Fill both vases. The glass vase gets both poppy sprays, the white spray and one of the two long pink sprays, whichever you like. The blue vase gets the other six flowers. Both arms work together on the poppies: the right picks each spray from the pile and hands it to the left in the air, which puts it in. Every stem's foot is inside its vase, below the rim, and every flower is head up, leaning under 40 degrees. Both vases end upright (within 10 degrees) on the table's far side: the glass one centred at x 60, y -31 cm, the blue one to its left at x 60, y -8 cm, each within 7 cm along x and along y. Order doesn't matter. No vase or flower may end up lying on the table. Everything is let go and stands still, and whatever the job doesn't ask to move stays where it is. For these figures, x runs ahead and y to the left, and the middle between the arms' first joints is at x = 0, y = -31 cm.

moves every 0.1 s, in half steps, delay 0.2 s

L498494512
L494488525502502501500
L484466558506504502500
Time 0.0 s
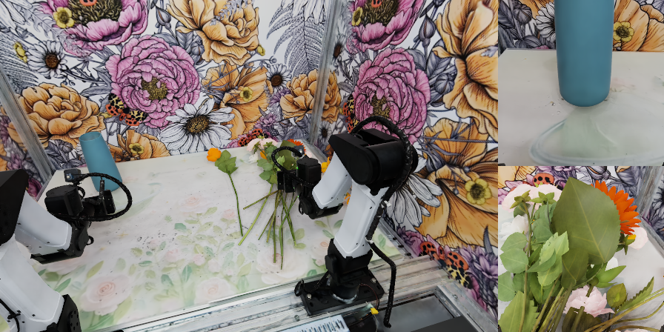C535 R541637435495524597599490507094 L383635397467524591594501534093

L476448585511506504500
L471434600515508505500
L467432599515506505500
L470448577511504504500
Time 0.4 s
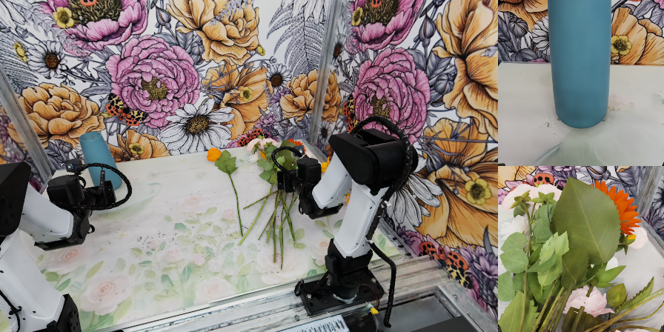C535 R541637435495524597599490507094 L381630406468520593595500532093

L475462555510502503500
L483484528
L488498513
L492500506
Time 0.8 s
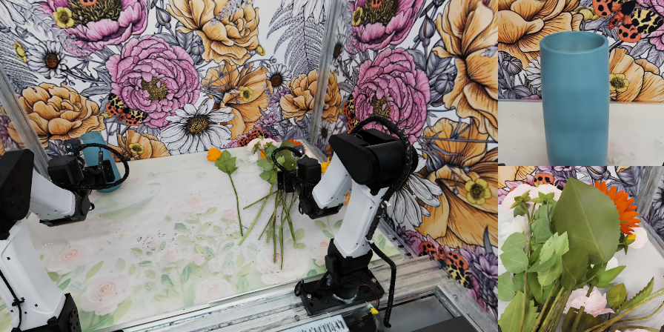C535 R541637435495524597599490507094 L378621418470511595595499531093

L492498504
L492498504
L492498504
L492496504
L495496503
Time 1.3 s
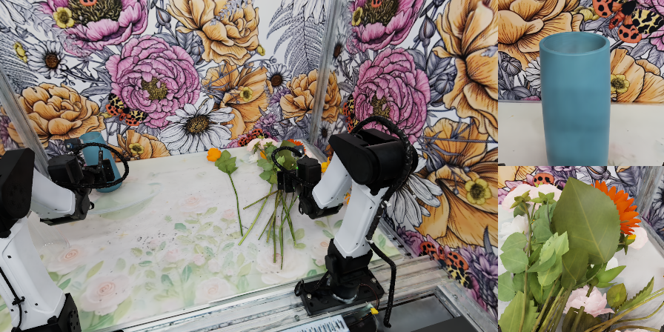C535 R541637435495524597599490507094 L377621419470511595595499530093

hold
hold
hold
hold
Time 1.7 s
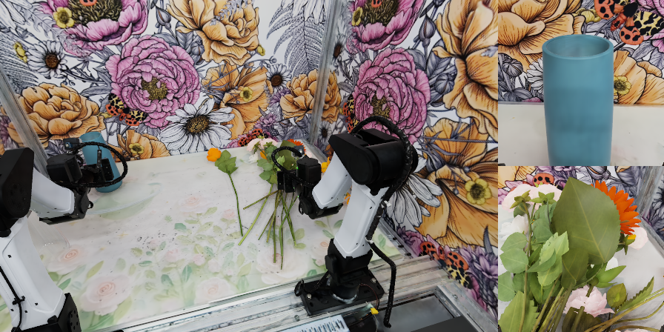C535 R541637435495524597599490507094 L376621419470511595595499530093

L496502511498500499500
L494504521
L485506541496500499500
L479508556
L474508571
L473508573
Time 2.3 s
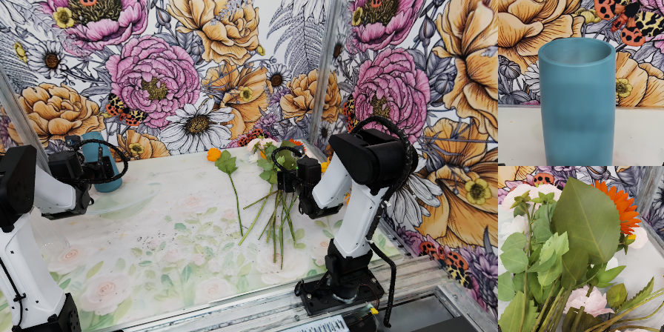C535 R541637435495524597599490507094 L375621424470512595595499530093

L481510555
L486510546
L488508538
L488506540
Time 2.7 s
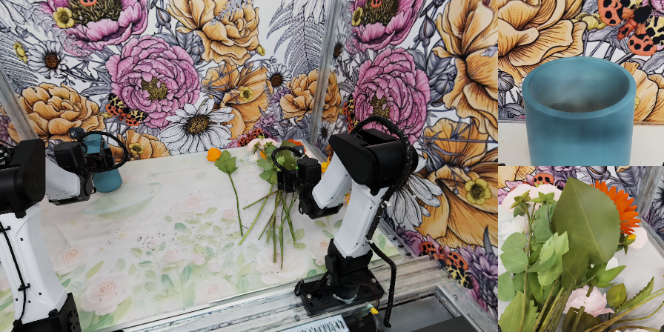C535 R541637435495524597599490507094 L371621436470512595595499530093

L491506531
L493508523
L494508519
L494506519
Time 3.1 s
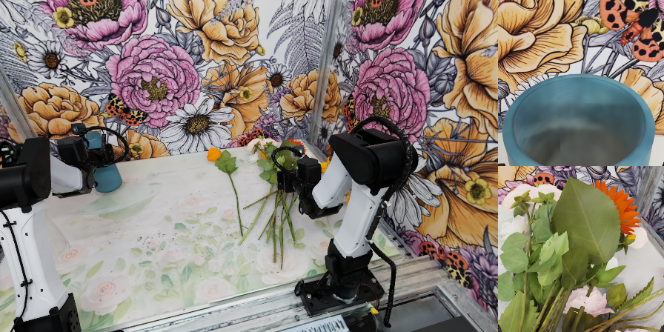C535 R541637435495524597599490507094 L369621442470512595595500530093

L495506517
L495506515
L496506513500500500500
L495504515
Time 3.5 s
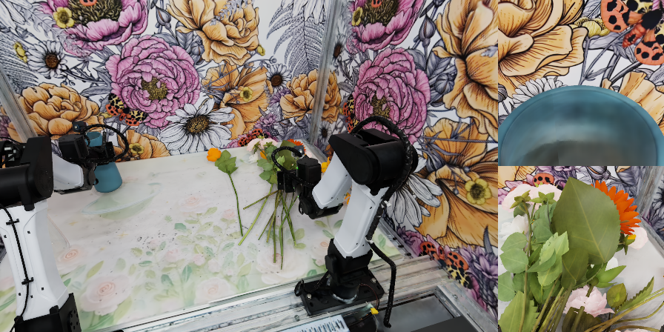C535 R541637435495524597599490507094 L368621445470512595595500530093

L497504510
L498502506
hold
hold
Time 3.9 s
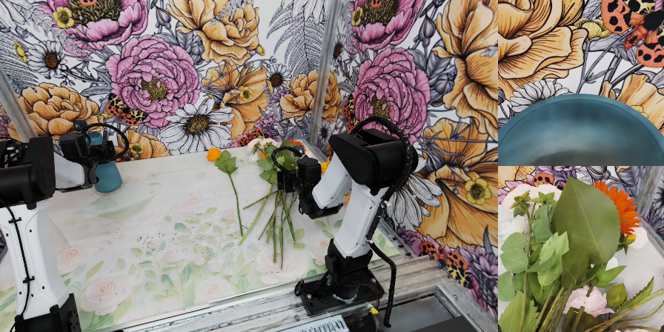C535 R541637435495524597599490507094 L367621447470512595595500530093

L499502502500500500460
L499502502500500500460
L501502503500500500460
L502502501500500500460
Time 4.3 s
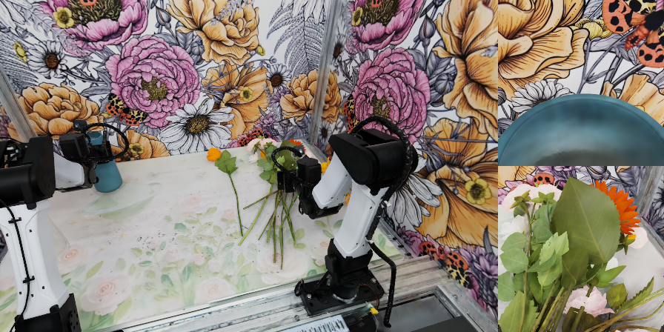C535 R541637435495524597599490507094 L367621447470512595595500530076

L502502501500500500460
L500502500
L500502500
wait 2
L502500501
L502496501498500499490
L508480500
L515464500499502497490
L539448497501506498490
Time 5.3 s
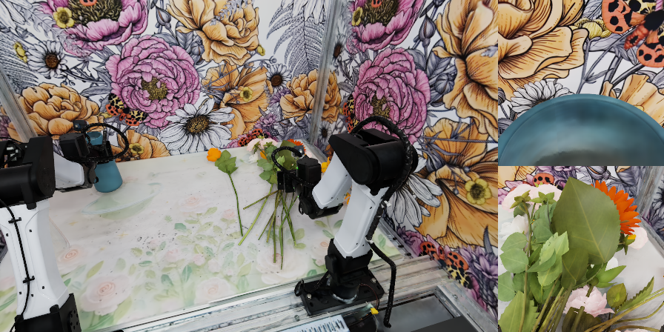C535 R541637435495524597599490507094 L367621447470512595595500530076

L558434495503510499490
L586430491504516499490
L607428491506520500490
L608426489512520502490
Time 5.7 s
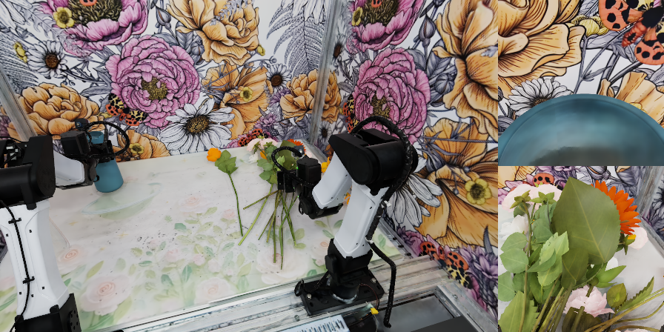C535 R541637435495524597599490507094 L369621447471516594596500529077

L607428487515522500490
L603428486516520501490
L593428485517518499490
L597430484519520500490
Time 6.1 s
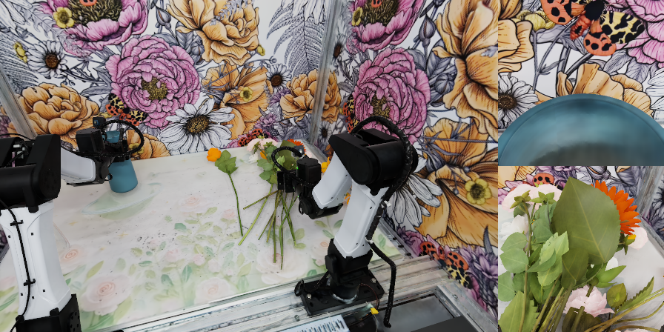C535 R541637435495524597599490507094 L384621448480519596598501520077

L601434483519520500490
L589440483520518498490
L577448486520516498490
L554458487518512497490
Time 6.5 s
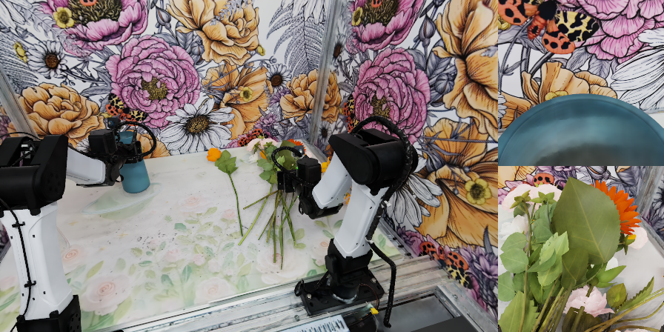C535 R541637435495524597599490507094 L397621447488518598599502512077

L538470486516508496490
L527480487514506496490
L523490488512506495490
L521496492509506497490
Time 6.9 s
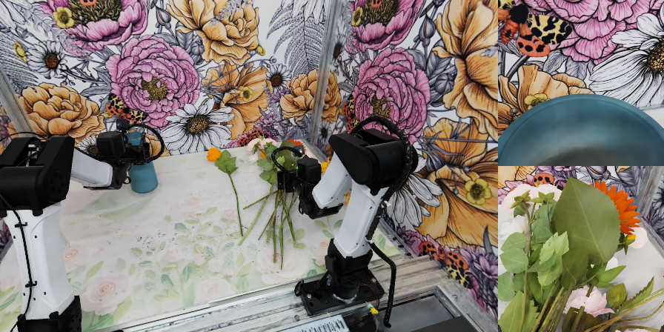C535 R541637435495524597599490507094 L404621446492516598600502508077

L521500492508506496490
L521500494506506495490
L519500493503504497490
L519500493503504497517
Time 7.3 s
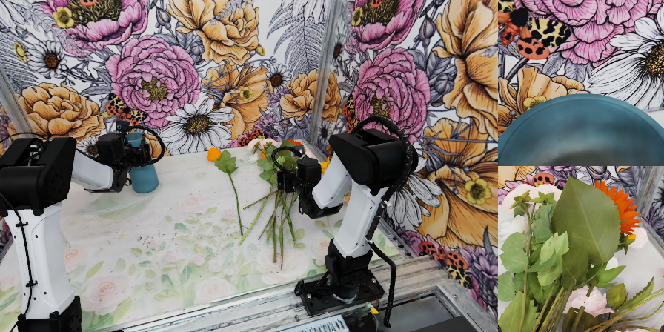C535 R541637435495524597599490507094 L404621446493513599600501507077

L519500493503504497517
L519500493503504497516
L515502492
L509502492
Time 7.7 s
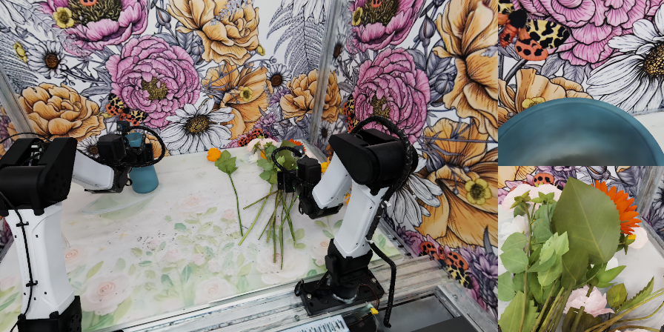C535 R541637435495524597599490507094 L405621446493512599600501507092

L508500494
L508500496
L507500498
L506498494
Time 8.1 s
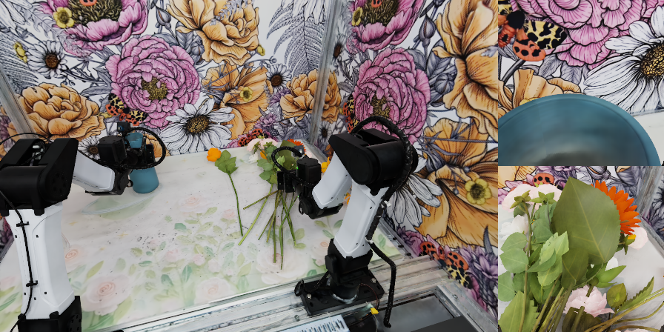C535 R541637435495524597599490507094 L405621446494511599600500507092

L506496487
L506490475
L507480464
L506462447
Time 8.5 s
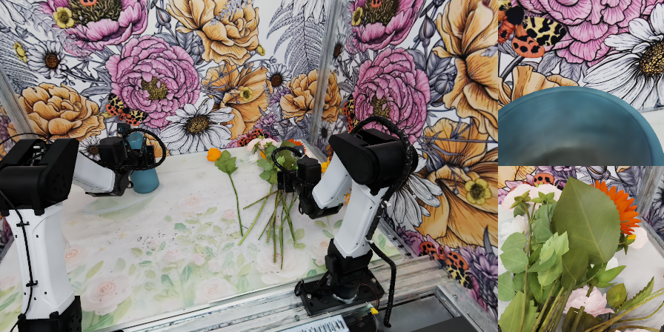C535 R541637435495524597599490507094 L406622445494512599600499506092

L503452436
L499452422502498501500
L494456417502496501500
L488464436
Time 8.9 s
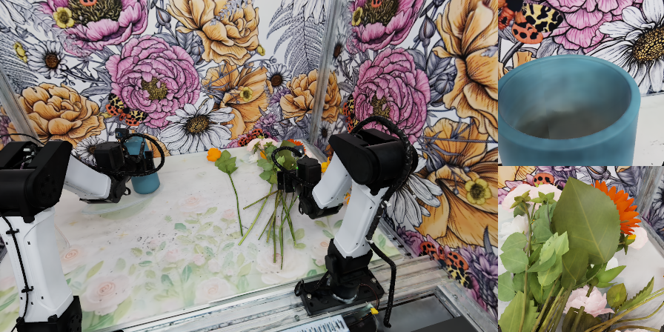C535 R541637435495524597599490507094 L408623436495515599600499505093

L480474435496490501500
L473486431489486501500
L469490417485484500500
L462484413487480500500
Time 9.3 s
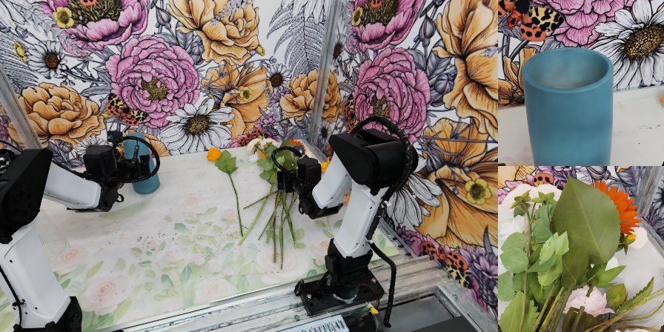C535 R541637435495524597599490507094 L408620424495517599600498505093

L458486412485478500500
L456490411483476501500
L459496431485478502500
L455498428483478501500
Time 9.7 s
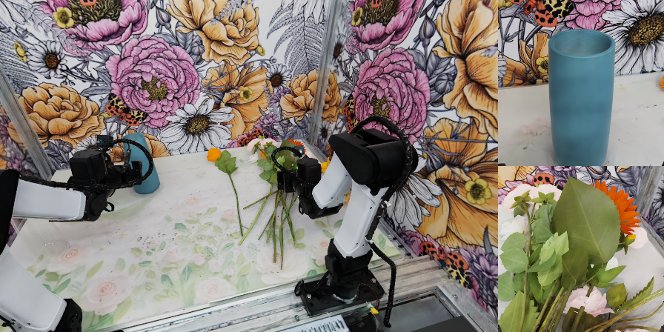C535 R541637435495524597599490507094 L407617410491522597600498509093

L453502423481476500500
L449500407481476500500
L454496425485478500500
L456500424483478501500
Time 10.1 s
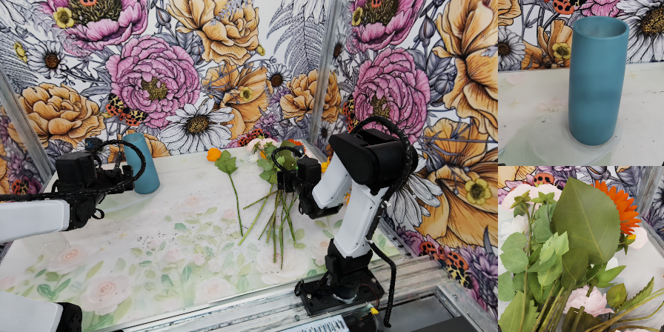C535 R541637435495524597599490507094 L404615399485528595599498516093

L458506418479478500500
L456506405479476500500
L460504421483480501500
L460510421479480500500
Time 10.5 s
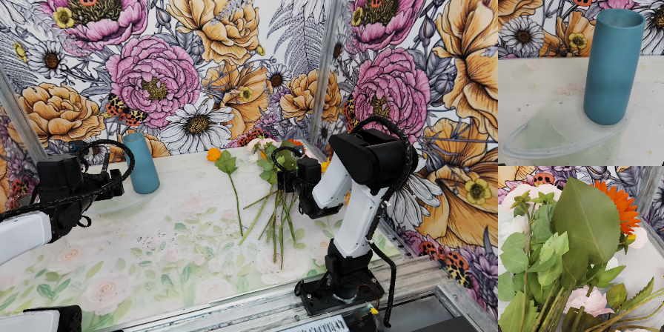C535 R541637435495524597599490507094 L401612388480532593597497522093

L459518416475480499500
L458512405477478499500
L450498403482476499500
L445494406484476497500
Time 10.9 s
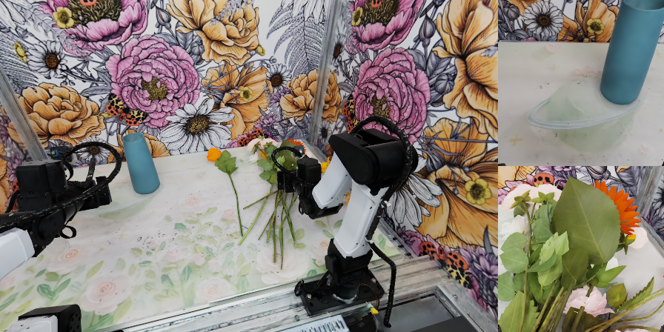C535 R541637435495524597599490507094 L397612377474538589596498529093

L451494426486480498500
L449496434490482499500
L449496440492484500500
L448494446493484502500
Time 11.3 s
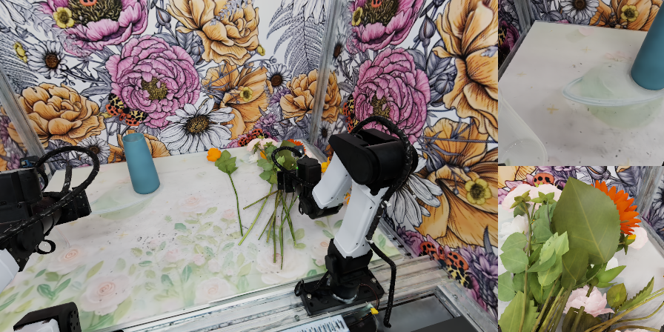C535 R541637435495524597599490507094 L389612364464543583591497541093

L459490456494488505500
L469486465496492505500
L470484468498492506500
L473482473498492506500
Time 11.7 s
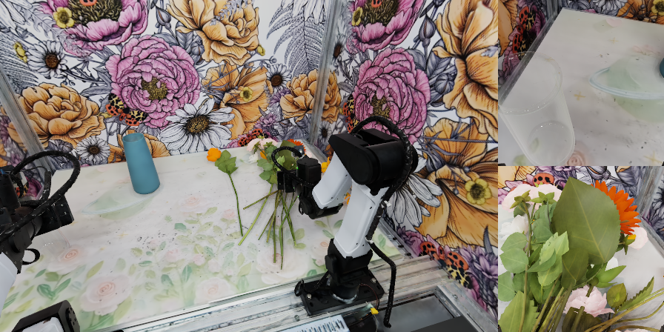C535 R541637435495524597599490507094 L381614356456547577586497551093

L478480476500494508500
L483478480500494508500
L481478481500494508500
L481478481500492508500
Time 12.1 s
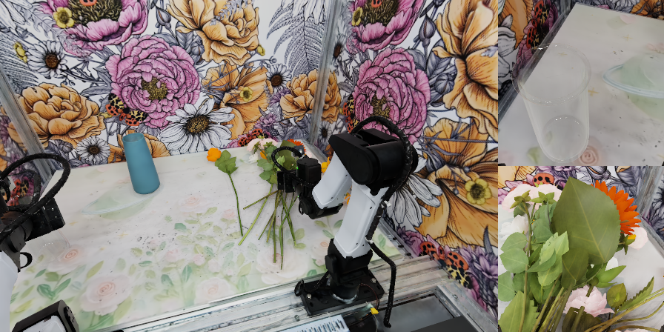C535 R541637435495524597599490507094 L377614353453548574584496555093

L479478479500490508500
L481478481500492508500
L484478485500494508500
L488478486500496508500
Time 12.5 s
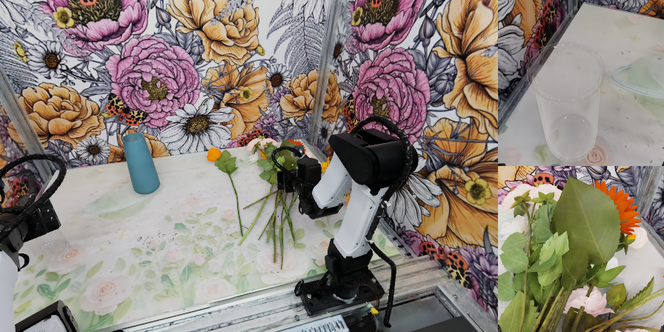C535 R541637435495524597599490507094 L375615352451548573582497557093

L493478489500498506500
L492478491500498506500
L492478491500496508500
L492476491500496508500
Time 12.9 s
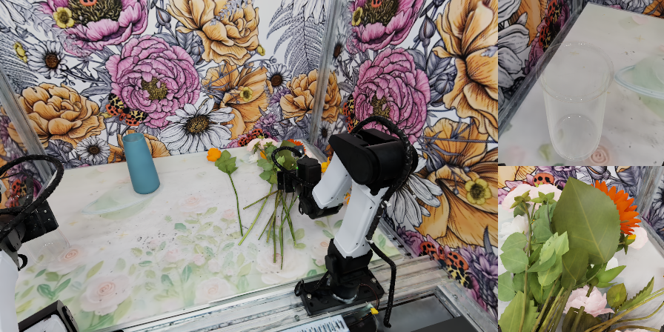C535 R541637435495524597599490507094 L374615351450548572581497558093

L492478491500496508500
L494484494500498506500
L495492494
L497500495
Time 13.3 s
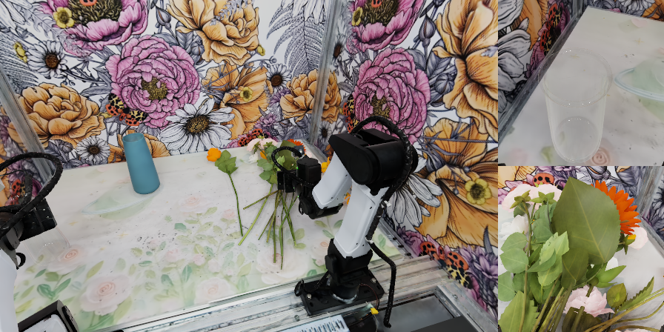C535 R541637435495524597599490507094 L374612351449547572581498558093

hold
hold
hold
hold
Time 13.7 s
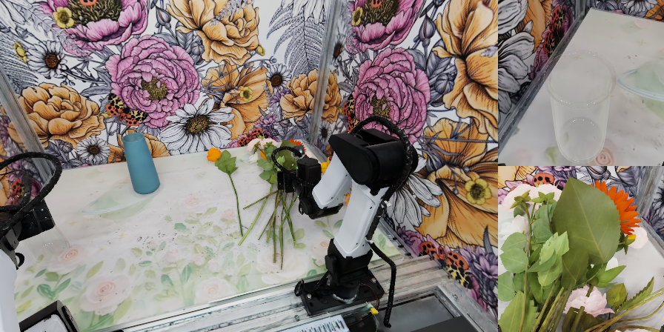C535 R541637435495524597599490507094 L373612350448547572581499559093

L491496510504498501500
L484494518507498504500
L470500535510498507500
L461510551510498507500
L455530564509498505500
L456538568508500502500
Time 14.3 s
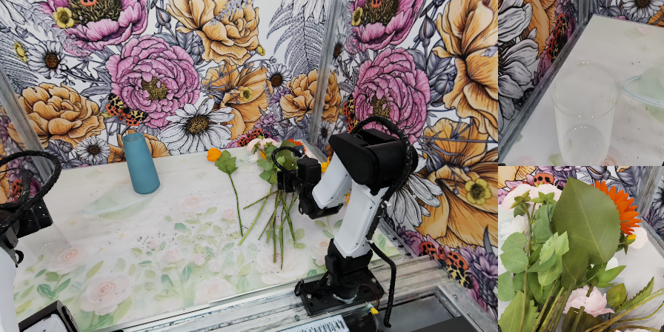C535 R541637435495524597599490507094 L371611352446544572580500560093

L467526553510500503500
L471516546510500503500
L479512540510500503500
L482514538508500502500
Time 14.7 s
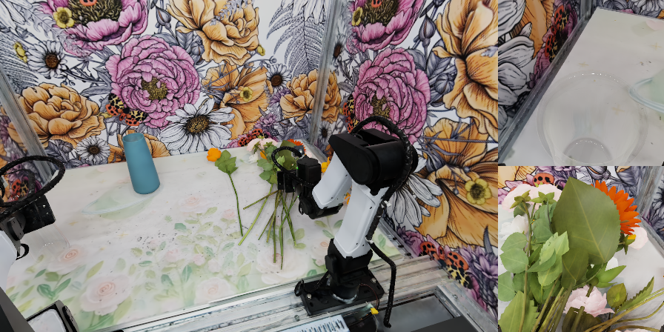C535 R541637435495524597599490507094 L364619360447547570580501560093

L489518530
L492518525504500499500
L494520521
L496524520501502496500
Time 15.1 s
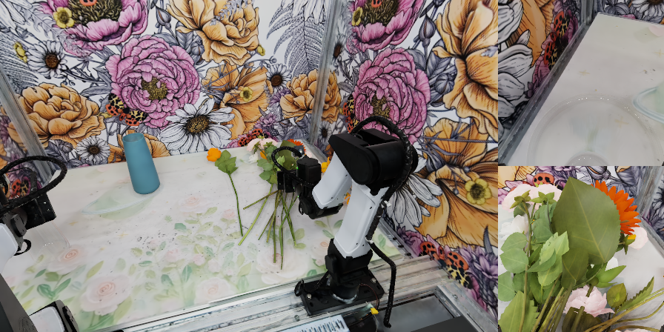C535 R541637435495524597599490507094 L361620364446545571580501560093

L497524518
L500520515
L502520513502502494500
L505524512500502494500
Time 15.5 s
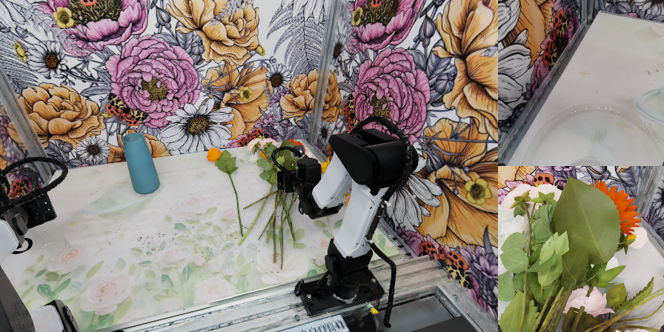C535 R541637435495524597599490507094 L359622366446546570580501560093

L505524510500502494500
L505518510
L506510508
L506510508
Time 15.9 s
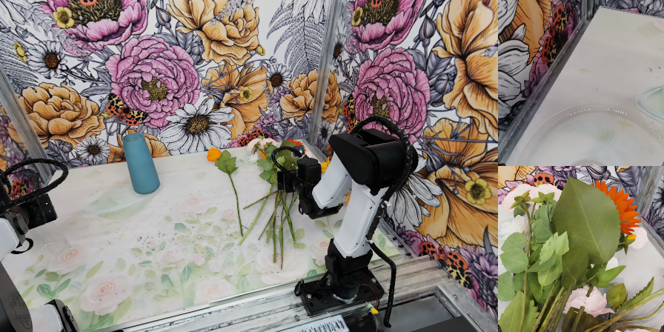C535 R541637435495524597599490507094 L359624367447548570580501560093

L508510509
L506510508503502497460
L506510506503502497460
L506510502501502496460
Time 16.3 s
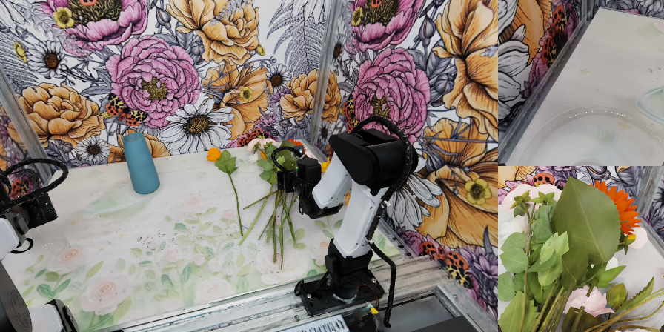C535 R541637435495524597599490507094 L359624368447547570580501560083

L503512499499498497461
L503512497499498497461
L503512497499500497461
L503512497
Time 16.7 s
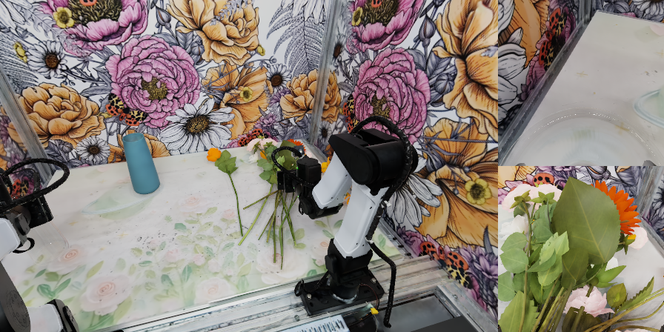C535 R541637435495524597599490507094 L359624368447546571580500560070

L503512497
L505512497
L505512497
L505510497
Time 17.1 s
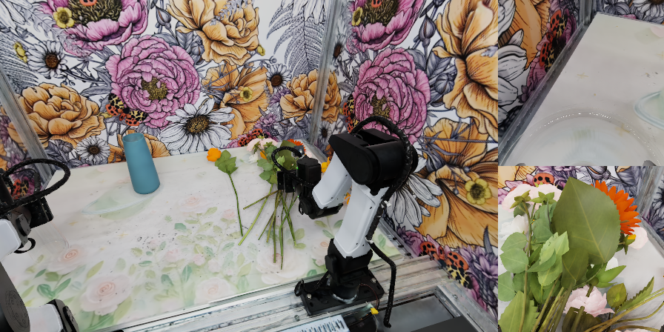C535 R541637435495524597599490507094 L359624368446545571580500560070

L505510497
L505510497
L505510497
L506510500
L504510499
L505510497
L505510497
L504510499
L508508496494500494490
L510506495492500491490
L512490495490500491490
L513470500492500491490
L531452516495506494490
L545438531498512499490
L557436547505516504490
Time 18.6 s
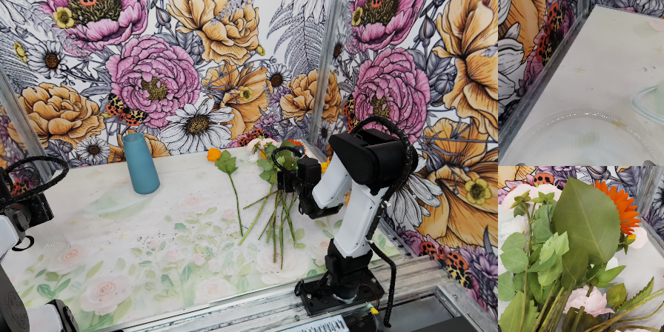C535 R541637435495524597599490507094 L360624368449550570580499559070

L558434556510518507490
L552428562515516513490
L551428566519516514490
L552426570521516513490
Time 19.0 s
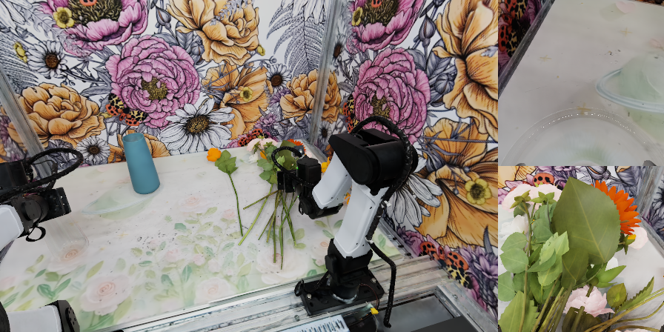C535 R541637435495524597599490507094 L372624374460556572587498549070

L551426572523518513490
L533426563523512513490
L535426563524512511490
L542426567524512511490
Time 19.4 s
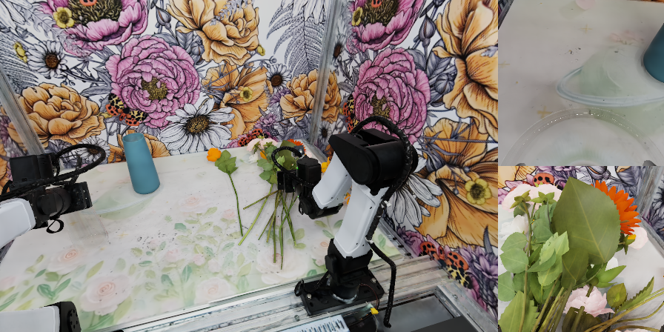C535 R541637435495524597599490507094 L384623381470557576593498538070

L556424576524516510490
L545424566524512510490
L543424565527512508490
L548426567527512508490
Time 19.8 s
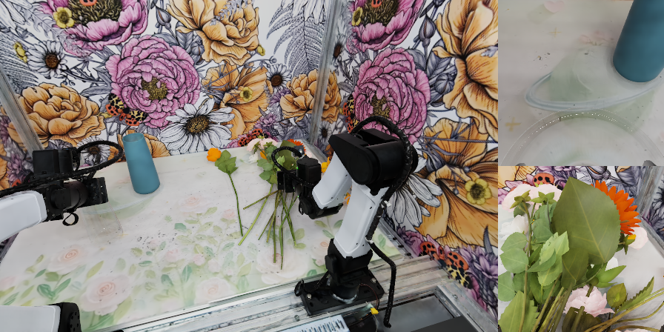C535 R541637435495524597599490507094 L393623387478557579596499528070

L561424575527514506490
L550424568527512506490
L550426568528512504490
L554426569526512504490
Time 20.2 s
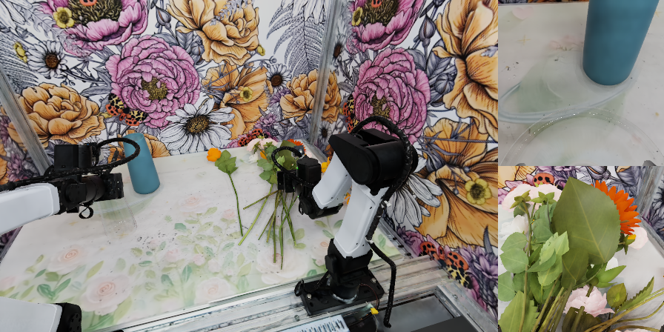C535 R541637435495524597599490507094 L403623393485557580598499519070

L568426578526516504490
L557426568526512504490
L557428568527512502490
L560428569527514502490
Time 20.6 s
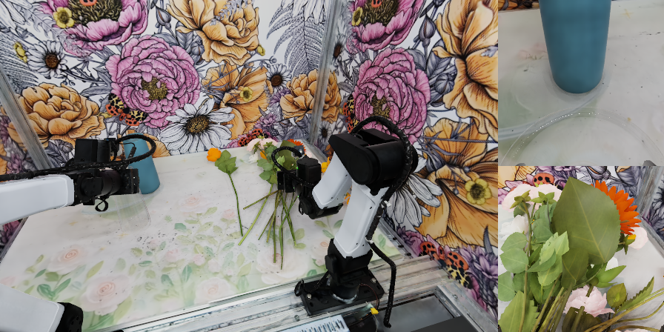C535 R541637435495524597599490507094 L413623399492557581599499511070

L575428577527518502490
L563428568527514500490
L564430572525514499490
L562432578525514499490
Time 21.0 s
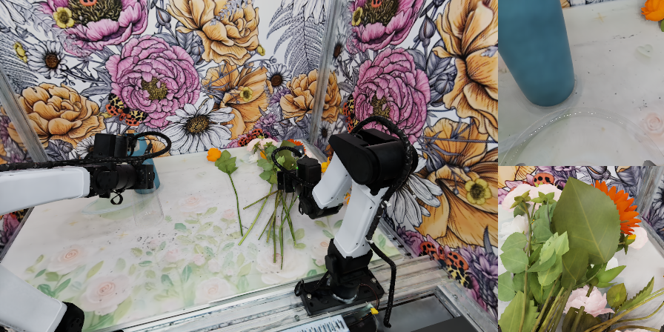C535 R541637435495524597599490507094 L423623405499557582600499502070

L573432589525518499490
L557434572525514499490
L552436577523514499490
L551438585523512499490
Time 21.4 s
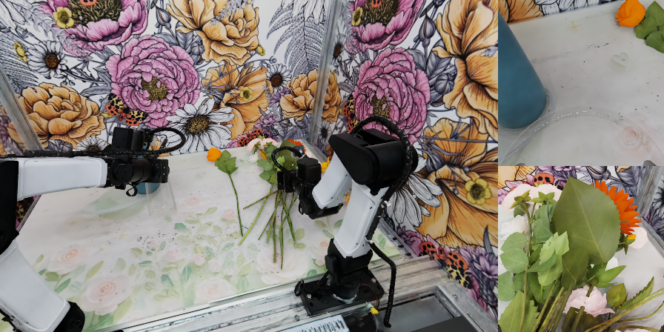C535 R541637435495524597599490507094 L432623413505557582600499495070

L557440601521514500490
L559442608521514500490
L552444608521514500490
L546446608520512502490
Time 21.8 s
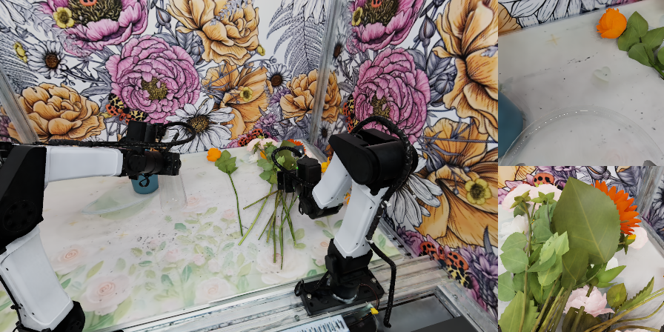C535 R541637435495524597599490507094 L439623423511557581599497489070

L533448583520508502490
L533450583518508503490
L534452586518508503490
L540454600518510503490
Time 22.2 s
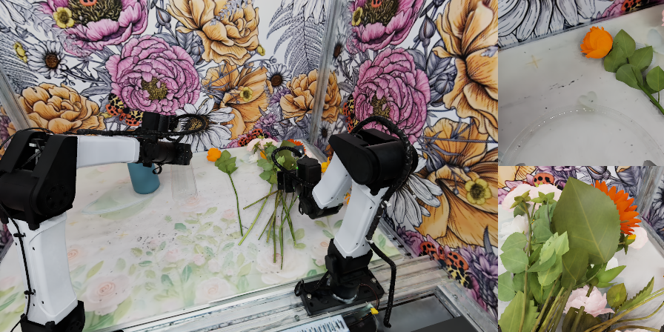C535 R541637435495524597599490507094 L445623435516557581599495484070

L541456605522510505490
L541458605522510505490
L532460585520508504490
L527464575522506505490
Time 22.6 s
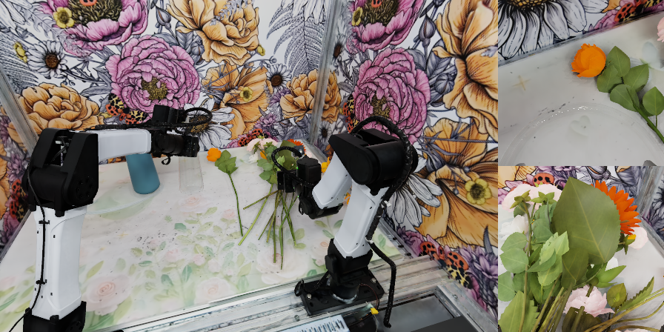C535 R541637435495524597599490507094 L450623447519557580598495480070

L524468566522506505490
L522478559522504505490
L518488551522502505490
L512500537520502504490
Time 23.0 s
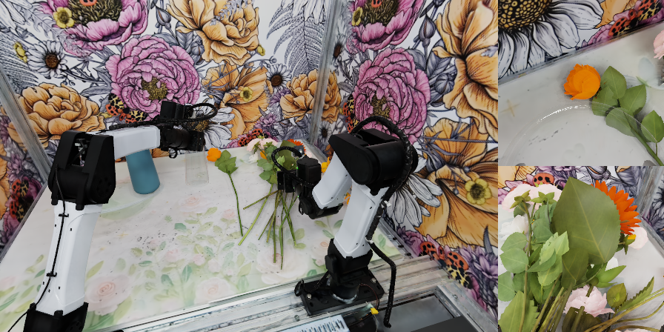C535 R541637435495524597599490507094 L453623457522555581597494477070

L510510530517500505490
L509516526515500507490
L506522521510500507490
L505522518508500507490
